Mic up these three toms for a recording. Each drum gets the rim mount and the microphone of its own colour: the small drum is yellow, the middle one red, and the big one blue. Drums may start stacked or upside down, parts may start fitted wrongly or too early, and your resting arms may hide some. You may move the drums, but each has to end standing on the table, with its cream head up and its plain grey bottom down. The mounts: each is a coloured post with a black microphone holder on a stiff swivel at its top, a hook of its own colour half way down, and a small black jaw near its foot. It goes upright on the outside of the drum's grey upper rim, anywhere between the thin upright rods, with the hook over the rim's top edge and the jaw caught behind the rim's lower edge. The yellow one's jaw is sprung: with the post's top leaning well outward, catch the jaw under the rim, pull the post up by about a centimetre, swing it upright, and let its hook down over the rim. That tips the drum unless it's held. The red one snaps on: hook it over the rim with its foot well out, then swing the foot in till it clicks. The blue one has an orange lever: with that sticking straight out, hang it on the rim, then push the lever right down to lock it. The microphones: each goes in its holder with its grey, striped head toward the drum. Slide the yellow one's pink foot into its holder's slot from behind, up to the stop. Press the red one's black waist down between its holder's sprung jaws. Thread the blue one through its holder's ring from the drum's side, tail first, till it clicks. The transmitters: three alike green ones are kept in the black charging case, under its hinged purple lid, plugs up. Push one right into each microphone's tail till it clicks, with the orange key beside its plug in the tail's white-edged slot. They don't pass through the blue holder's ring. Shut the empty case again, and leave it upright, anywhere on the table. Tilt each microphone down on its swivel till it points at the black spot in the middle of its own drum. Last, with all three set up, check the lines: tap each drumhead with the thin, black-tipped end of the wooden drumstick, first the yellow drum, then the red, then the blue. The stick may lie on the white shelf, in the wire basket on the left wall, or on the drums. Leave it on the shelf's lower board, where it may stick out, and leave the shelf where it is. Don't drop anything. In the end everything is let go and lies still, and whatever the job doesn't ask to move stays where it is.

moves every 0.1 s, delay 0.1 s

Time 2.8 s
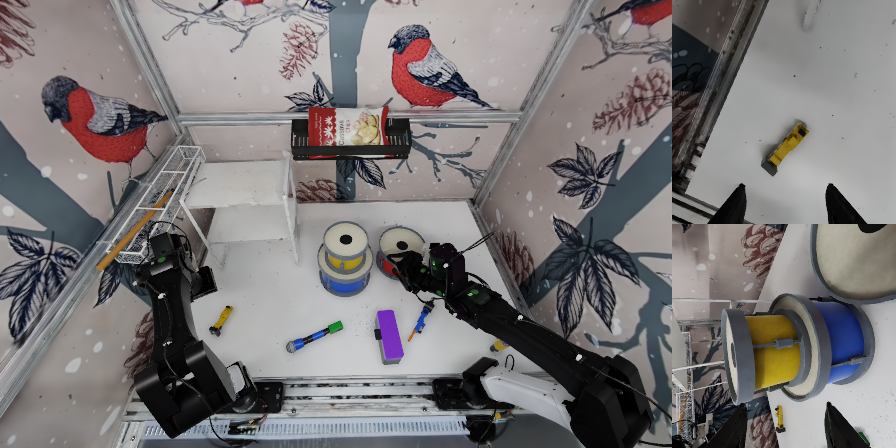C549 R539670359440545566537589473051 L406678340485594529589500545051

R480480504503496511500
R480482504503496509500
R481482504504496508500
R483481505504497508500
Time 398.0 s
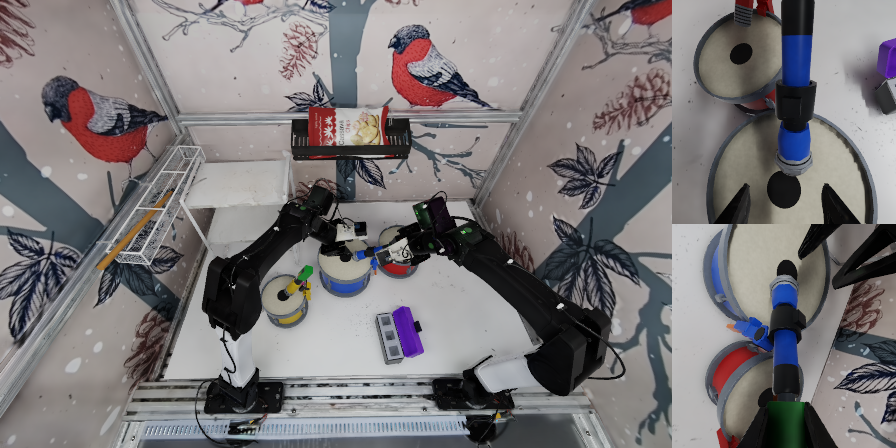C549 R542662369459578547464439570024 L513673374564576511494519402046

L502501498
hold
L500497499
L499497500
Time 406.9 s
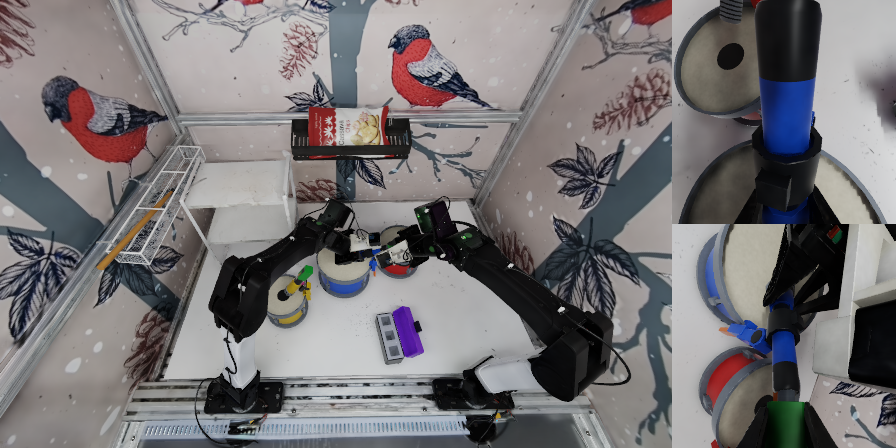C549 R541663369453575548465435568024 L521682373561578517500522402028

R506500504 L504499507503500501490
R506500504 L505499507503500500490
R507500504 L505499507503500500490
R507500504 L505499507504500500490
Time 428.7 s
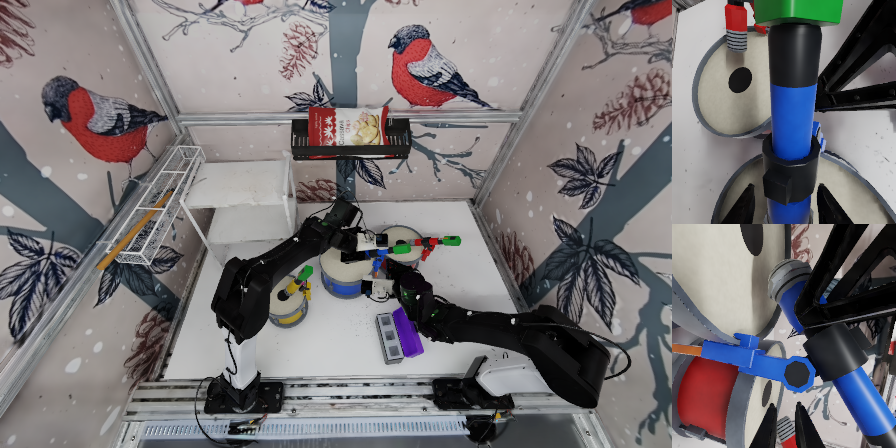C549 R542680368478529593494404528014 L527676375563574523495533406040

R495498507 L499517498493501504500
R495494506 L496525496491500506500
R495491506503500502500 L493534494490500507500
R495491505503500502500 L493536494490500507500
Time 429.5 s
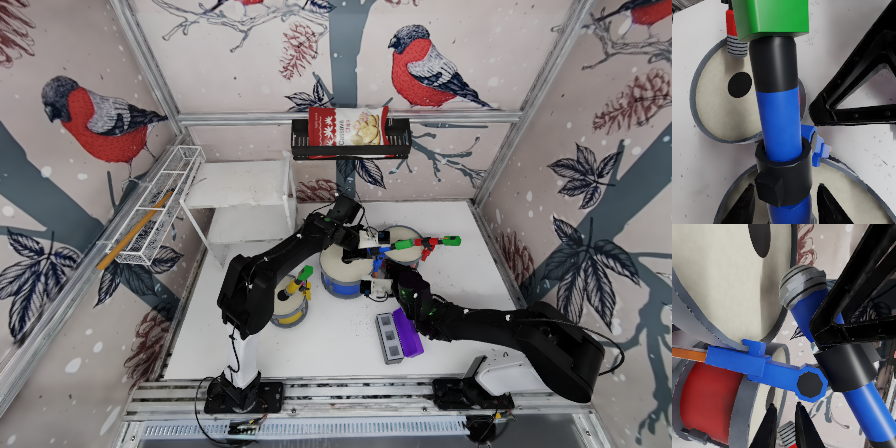C549 R541681369478529593494404529014 L528679375562577518493528404040

R499496502 L497505498
L498504498
L498502499
hold
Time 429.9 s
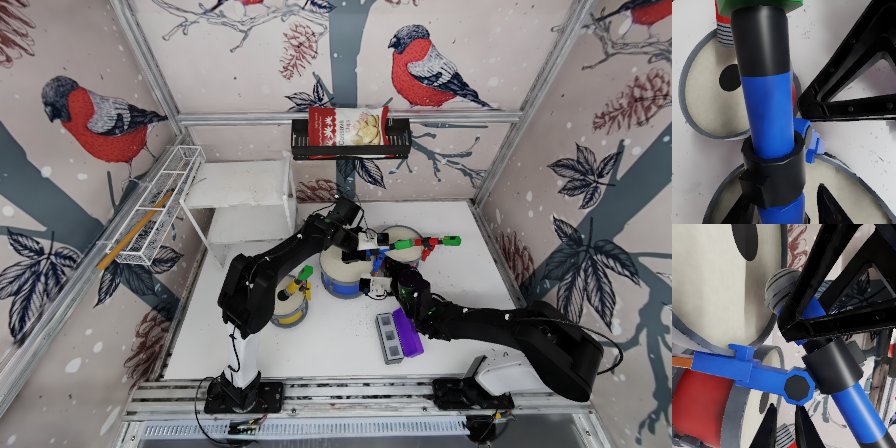C549 R540680369477528593495404527014 L527680374561577517493526404040

L500498500
L500497501
L500497501
L500497501
L500497501
L500497501
L500496501
L500496501
L500496501
L500496501
L501497501
L501497501
L500497500
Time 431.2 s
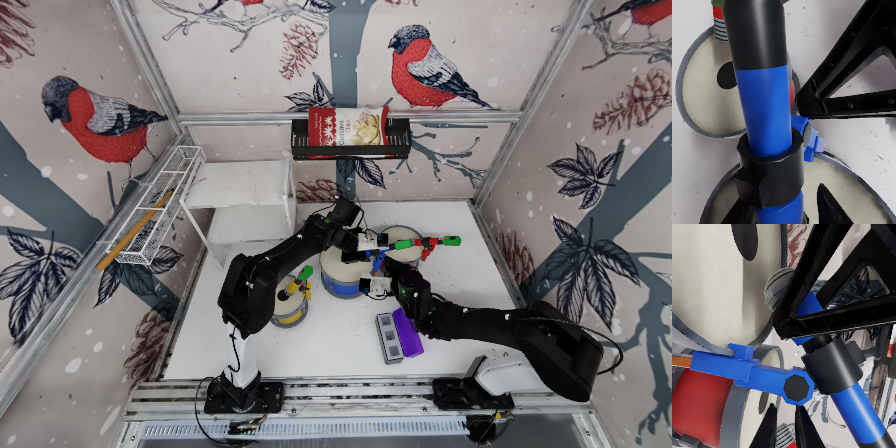C549 R540680370477528593494404527014 L527681374561578517493526404040

L500497500
L500497500
hold
hold
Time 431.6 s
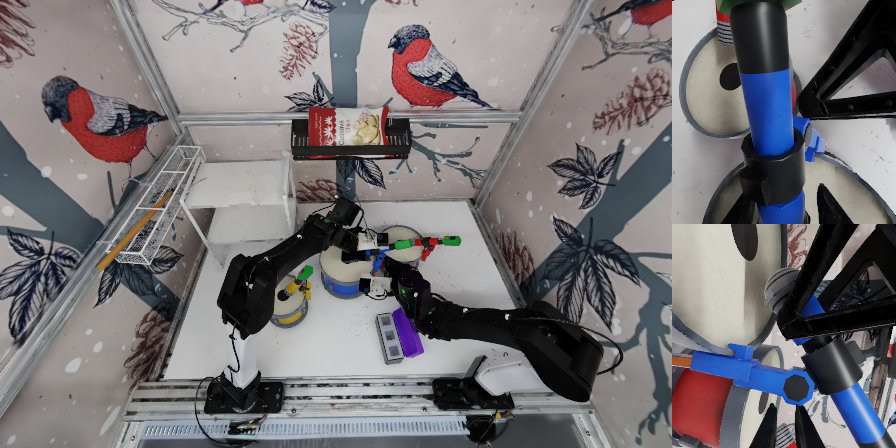C549 R540680370477528593494404527014 L527680374561577517493527404040

hold
L499503500
L497506500499499500500
L497507499
L496507500498498500500
L498503501
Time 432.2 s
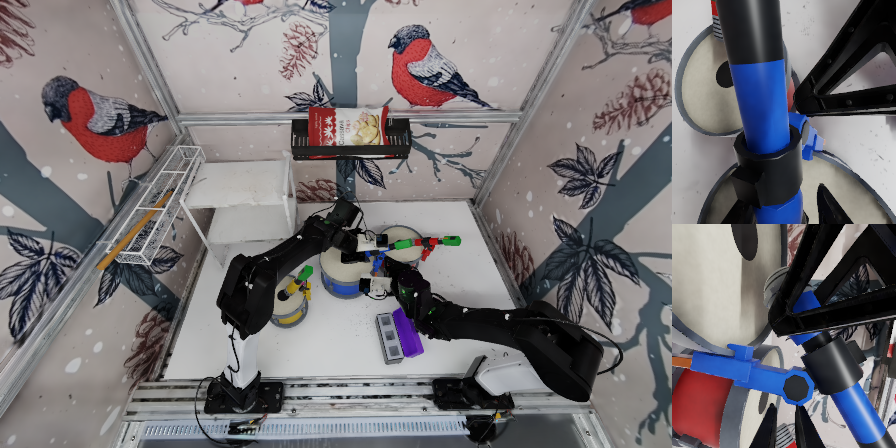C549 R540680370477528593494404527014 L526682374561578517494526404040

L498502501
R500499501 L499501500500500499461
R500498502 L499501500500500499461
R500498503 L500502499499500500471
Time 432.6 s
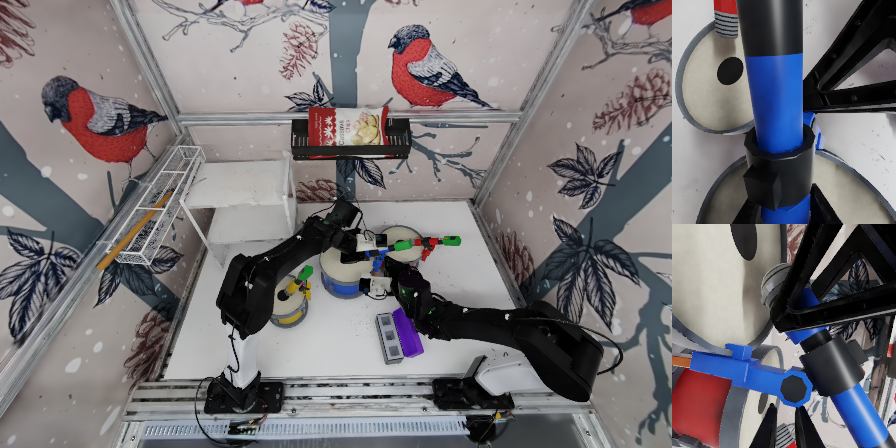C549 R540679370477527594495404527014 L526682374561577518495526404030

R501499503 L500502499499500500472
R501501502 L500502499499500500472
R500502501 L500502499
R499503499 L503500498498500499490
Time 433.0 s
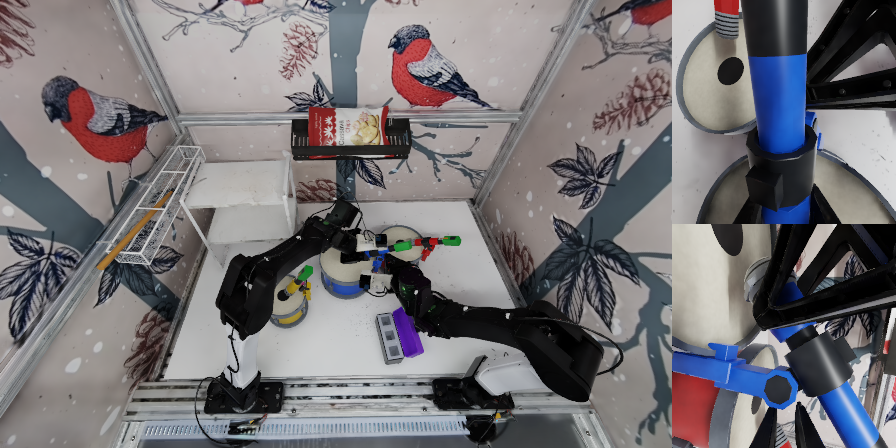C549 R541678371478526594496403526014 L526682374561577518495526404029

R499504499 L505498497498500498490
R500504498498499498500 L508495497
R500505498498499498500 L511493496
R500504499 L512492496
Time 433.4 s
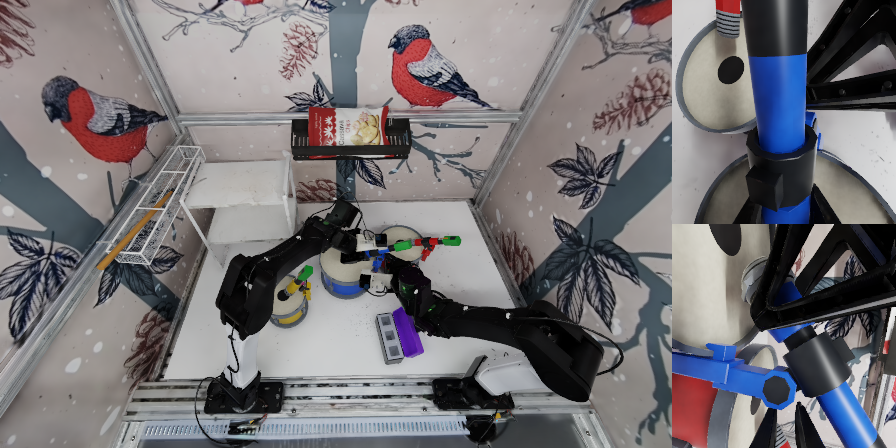C549 R541678371478527594495404527014 L526682374561577518497525403029

R500502499 L512490497
L512490497
L512490498
L509493500501502496490
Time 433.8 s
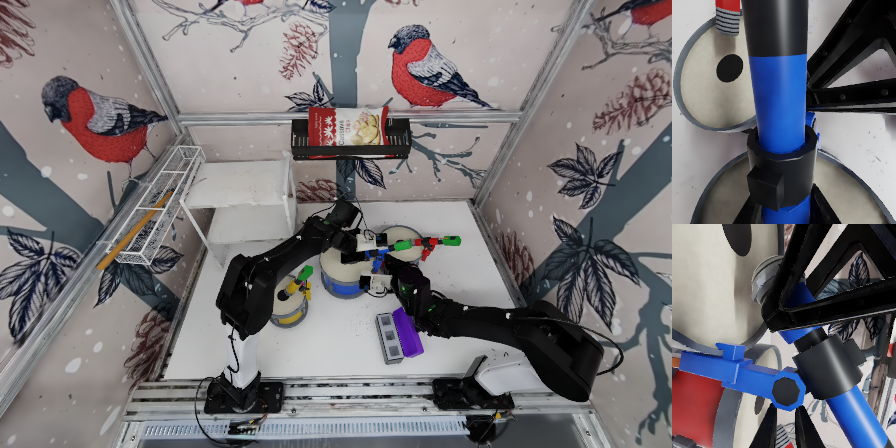C549 R541679371478528593494404528014 L526682374560578518498524403029

L507494500500502494490
L505496501500503492490
L506497500500503492490
L505497498498503489490
L504498499498503486490
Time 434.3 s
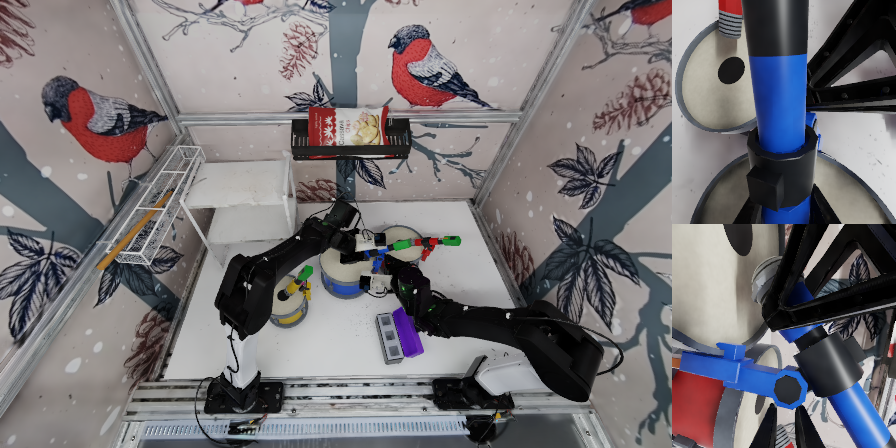C549 R541679371478528593494404528014 L526682374564575517498524403029

L505499498497503485490
L506498498497503486490
L508498498497503488490
L509497497498503490490
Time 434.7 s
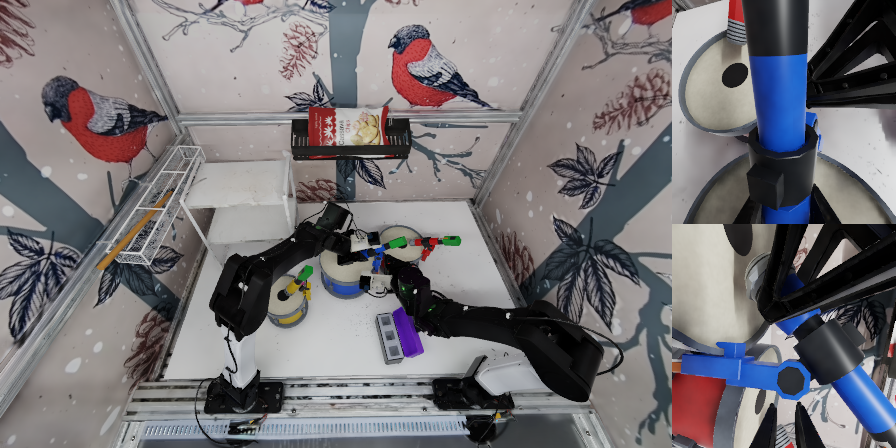C549 R541679371478528593494404528014 L525683375572568515501521402029

L508497497499502492490
L508496497500502494490
L508496497500502496490
L507496497500503496490
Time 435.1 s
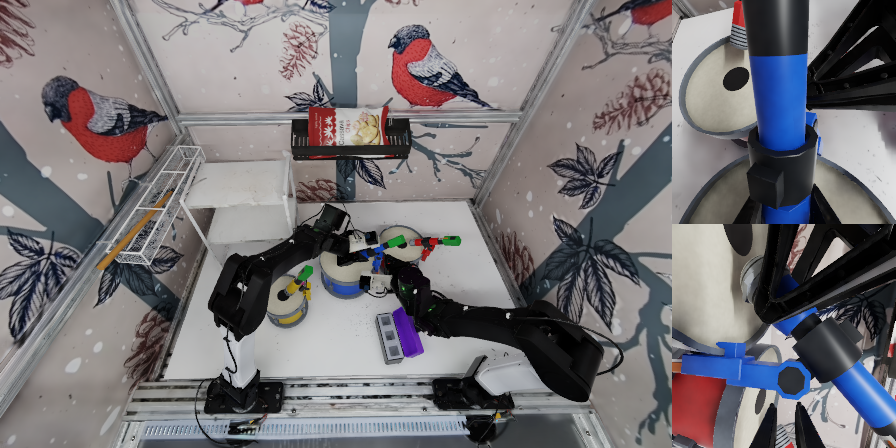C549 R541679371478528593494404528014 L525683375574565515502520402029

L507496497500503497490
L506496498500503497490
L506496498500503497490
L505496499500502497490
L505496499500502497490
L505496499500502497490
L505496499501502497490
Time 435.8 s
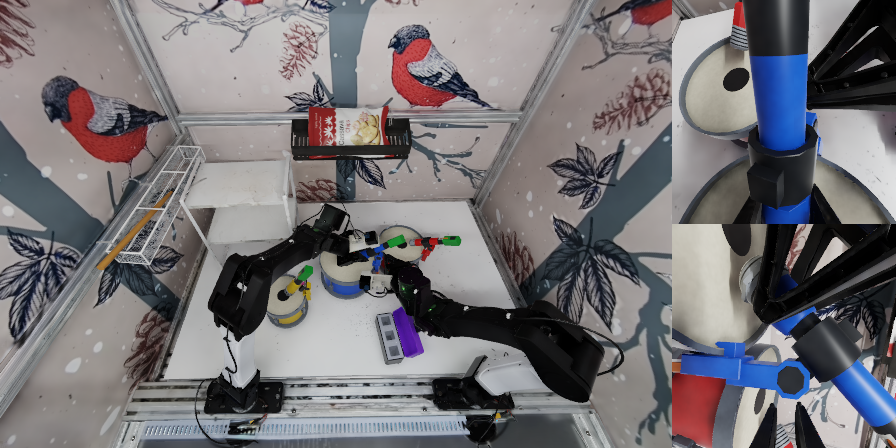C549 R541679371478528593494404528014 L525683375575565514502520402029

L505497500
L504497500
L504497500
L503497501
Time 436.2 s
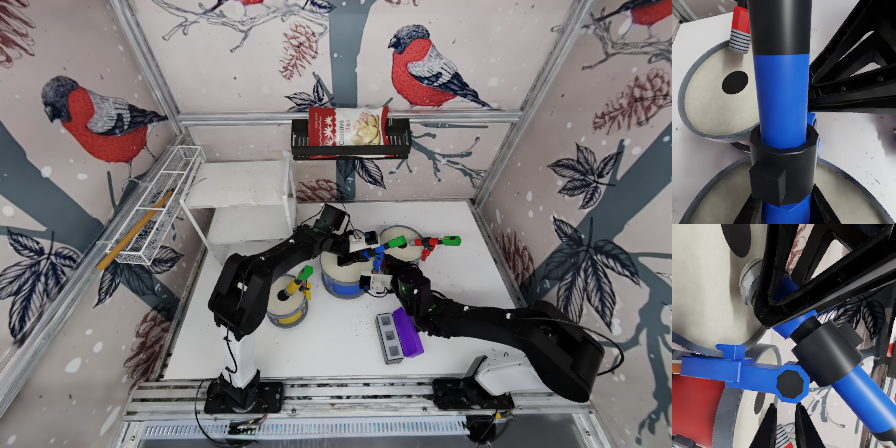C549 R541679371478528593494404528014 L526683374576564513501519402029

L502497501
L502497501
L501498500
L501498500
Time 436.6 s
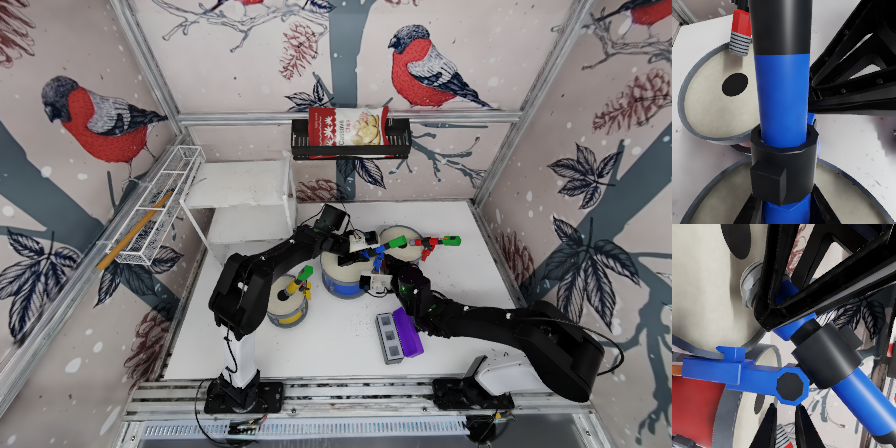C549 R541679371478528593494404528014 L526683374576563513501520402029

L501498500
L501498500
L501498500
R499500500 L507492498505501503490
R499499500 L513486496509503506490
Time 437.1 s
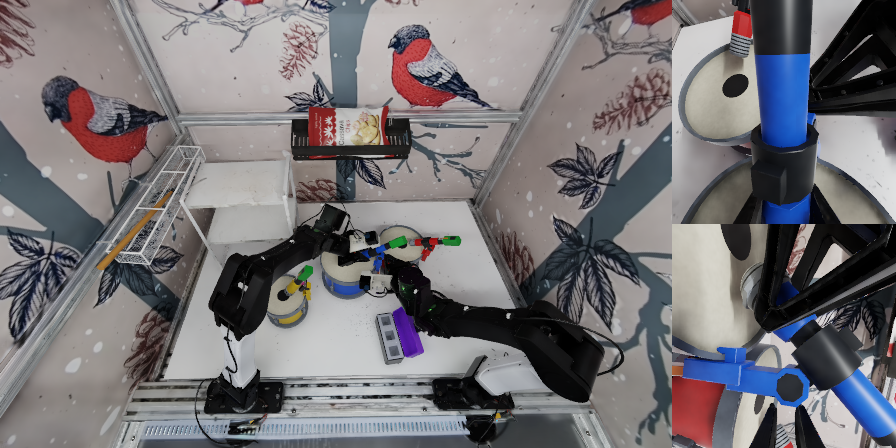C549 R541679371478528593494404528014 L526683374576563513501520402029

R496501498499498500500 L518477496511505502490
R491505496498495500500 L520468497512506498490
R488507495497494499500 L519465497511506494490
R484510493496492499500 L519462496511507492490
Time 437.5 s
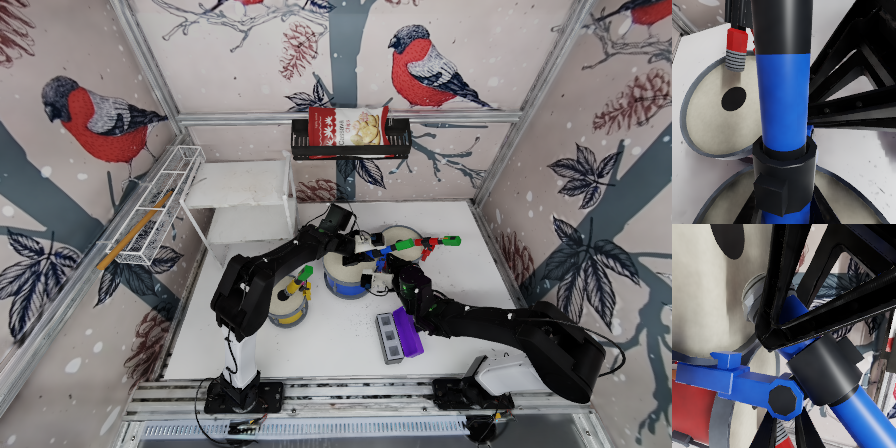C549 R542678371480528594495404527014 L529681373576564514498524403029

R484510493496491499500 L519462496511507492490
R483511493496491499500 L519463496511507492490
R484510493496491499500 L518463496510507492490
R485510493496492499500 L518463496510507492490
R488507495497494500500 L513471498509505495490
R491505496498495500500 L509478499507503497490
R492504497498496500500 L506483500506502499490
R493504498498497500500 L503487501505501501490
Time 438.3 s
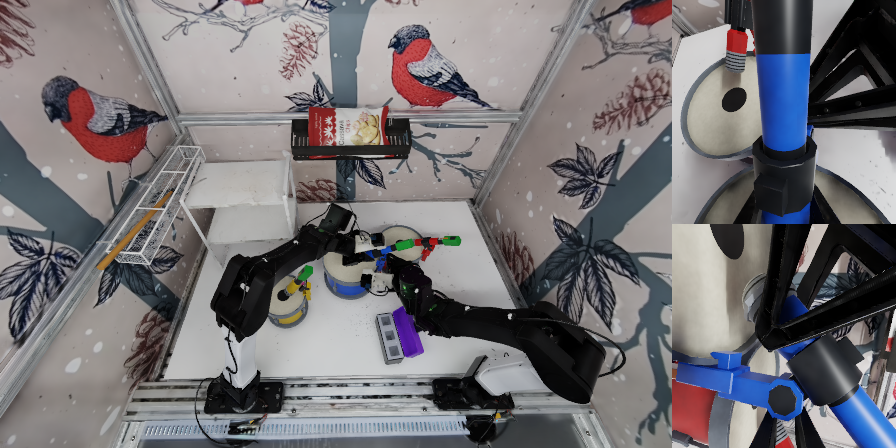C549 R542678371480527594495404527014 L530681373576564514497525403029

R494503498499497500500 L501491501504500502490
R494503498499497500500 L499494501503499503490
R494503498 L497496502502499503490
R495502498 L496499502502498504490
R495502499499498500500 L494501502501498505490
R496502499 L494502502501497505490
R496502499 L493503502501497506490
R495502499 L491505503500497507490
R495502499 L491504503500497506490
R495502499 L491504502500497506490
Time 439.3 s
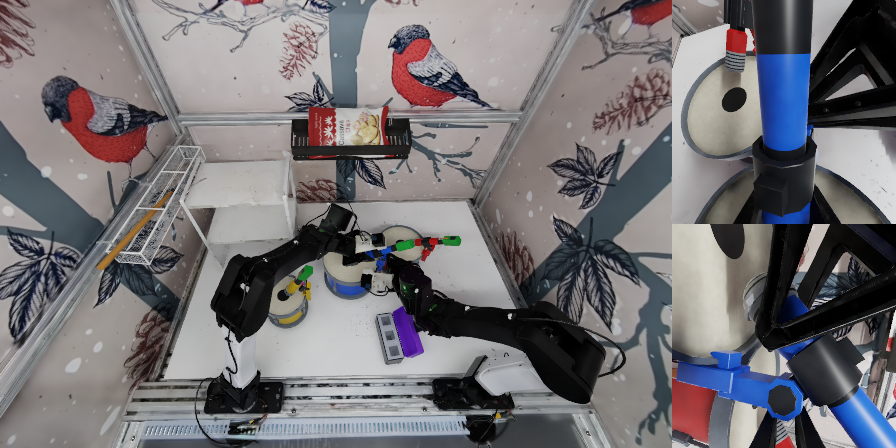C549 R542678371480528594495404527014 L530681373575564515497526403029

R496502499 L492504503500497506490
R496501499 L492504503500497506490
R496501499 L492504503500497506490
R496501499 L492504503501497506490
R497501499 L492504503501497505490
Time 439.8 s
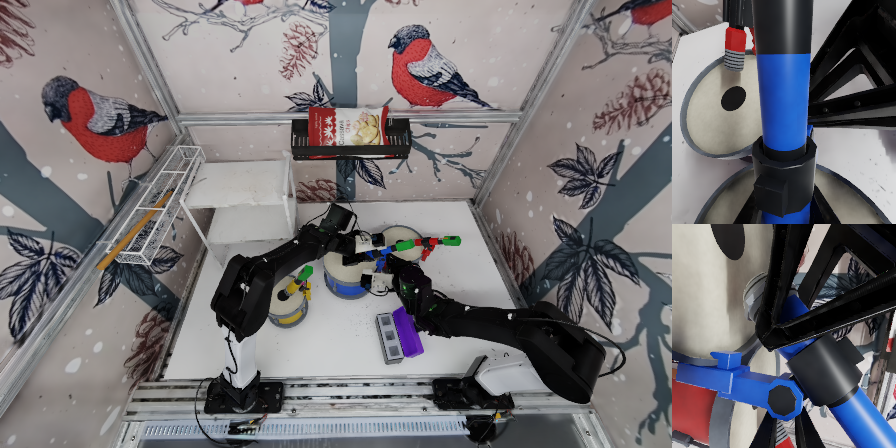C549 R542678371480528594495404527014 L529681373574565515497525403029

R497501499 L493504503501497504490
R497501499 L493503503500497504490
R497500499 L493503503500497503490
R497501499 L494503502500498503490
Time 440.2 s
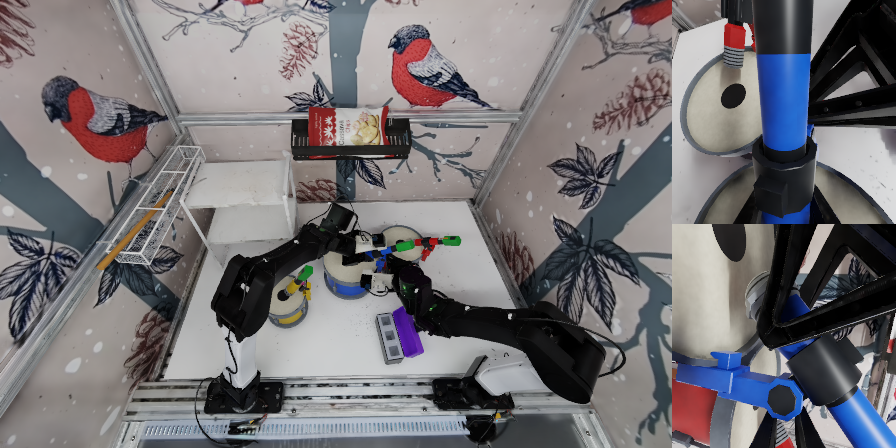C549 R542678371479528594494404527014 L529681373573567515497526403029

R498500499 L495503502
R498500499 L495503502
L495503501
L496503501
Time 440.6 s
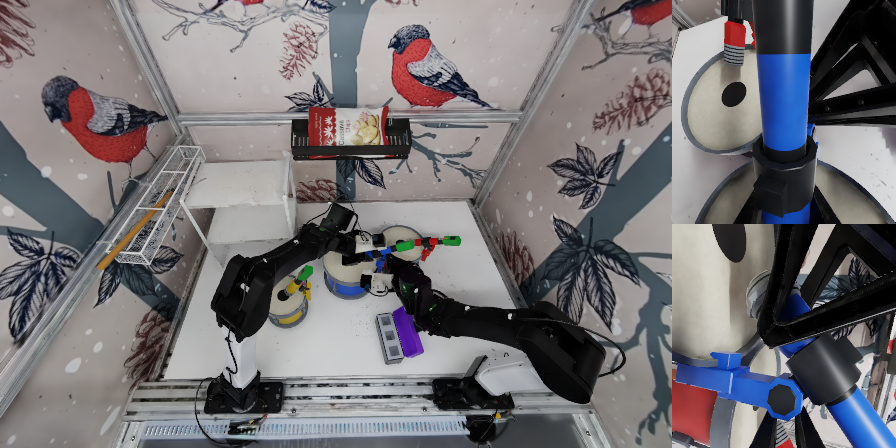C549 R542678371479528594494404528014 L529681373572567516497526404029

L496503502
L497503502
L498503501
L499503500
L499503500
L498503500
L499503500
L499503500
L499503500
L499503500
R503500498 L501503499496504497490
R506499495 L503503498492508494490
R508498492 L504505497490509490490
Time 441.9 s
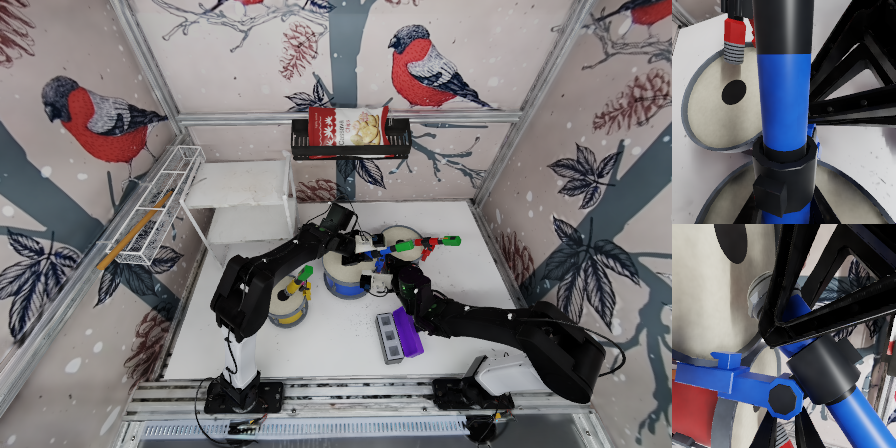C549 R541678371478528593494404528014 L528681373572568515496526403029

R512498490 L507506497489509486490
R516498489 L508506497491507485490
R519499490501504499500 L509505497493506486490
R521503492500506498500 L509505496493505487490
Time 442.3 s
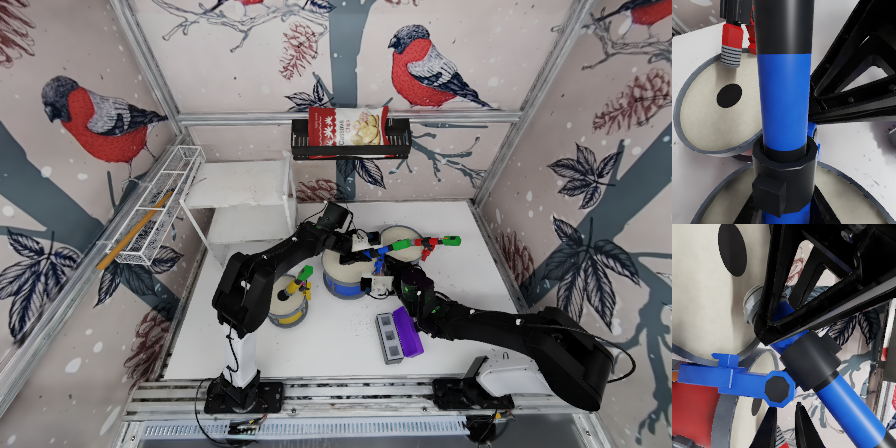C549 R540675368472526592496404526014 L528682374578562509494521402029

R522509495499507497500 L507505497494505490490
R521512497498507496500 L507505496494505492490
R521512498498507496500 L507505496494505493490
R521511499498507496500 L507505496495505493490
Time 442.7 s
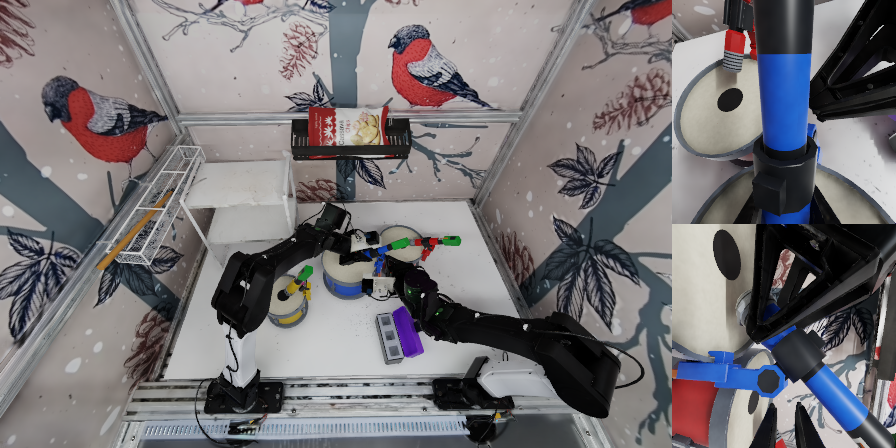C549 R540675367472526592496404526014 L528682374580560508495520402029

R521510499499507496500 L506502496497504499490
R521510499499508496500 L503499496499503506490
R518508500499507497500 L503497495501502512490
R514504502500506498500 L501497496503501516490
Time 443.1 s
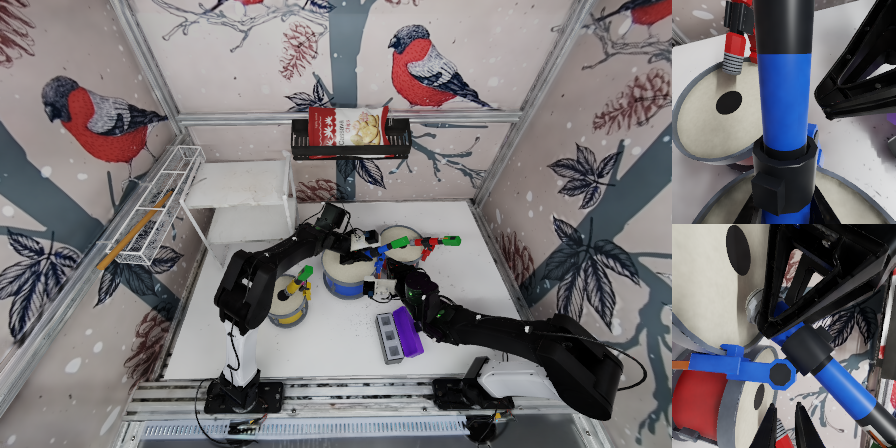C549 R542677366473528592495404527014 L529682374580559506494518402029

R510501502500504499500 L501498495503501514490
R506500502500503499500 L499498495503501510490
R502500501 L499499496501502507490
L499499496501502505490
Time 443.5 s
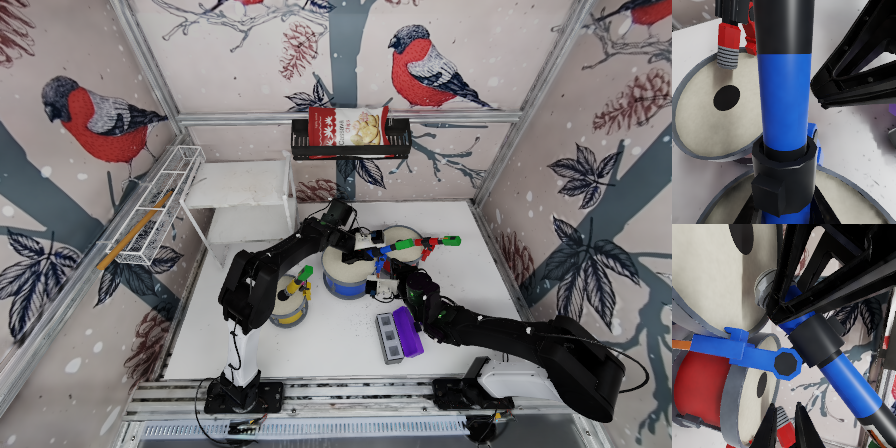C549 R545677366478528593494404528014 L529682374574567507492519402029

L499499496501502505520
L499499497501501504520
L499499497501501504518
L497505496499500504500
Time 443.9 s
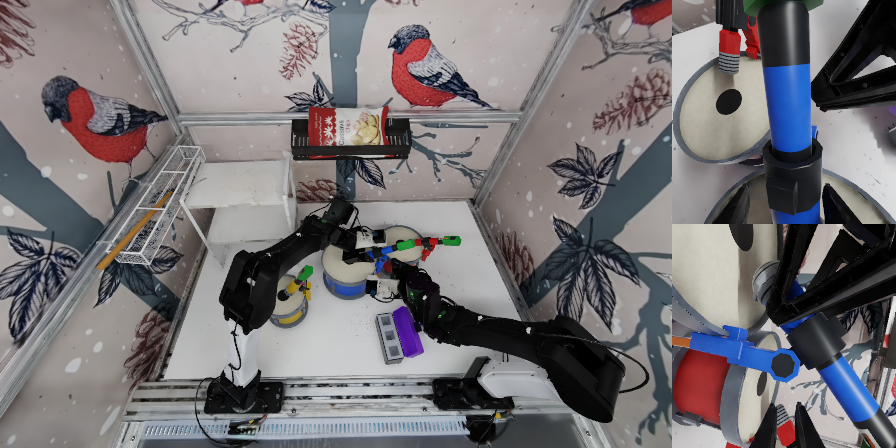C549 R545677366478528593494404528014 L530679374574567508490522403047

L495508496498500504500
L496506497498499503500
L497505499
L498503499
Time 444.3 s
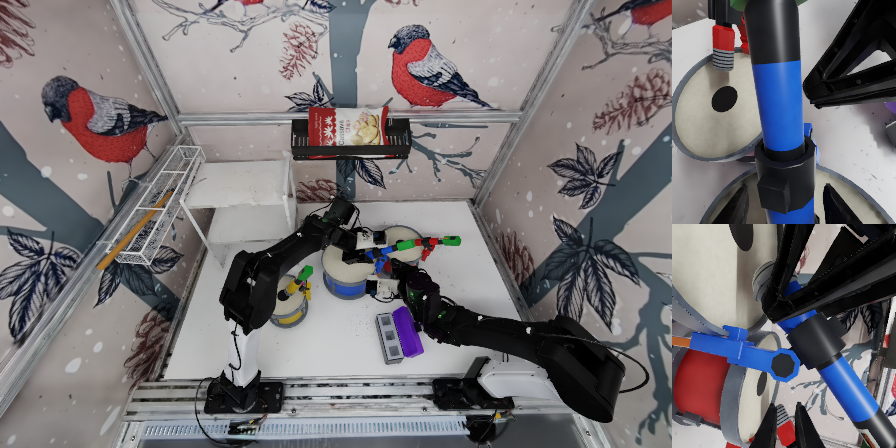C549 R545677366478528593494404528014 L529681374572570507489521403047

L499502500
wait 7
R503496490499499501500 L492494499
R506493480497499502500 L484486498
R511493474493498504500 L476474498500498499500
